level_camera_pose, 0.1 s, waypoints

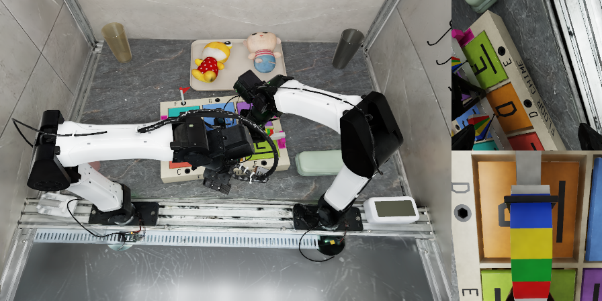R 60 749 422, -28 96 -3, -12 -1 99, 14. L 22 668 293, 32 92 23, -35 34 -87, 92. Camera 840, 0 89 45, 100 -1 0
R515687356472596497488499599014 L505667323532592523465534413092

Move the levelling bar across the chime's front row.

R515689356473596498489499599000 L506667323533592523466534413092
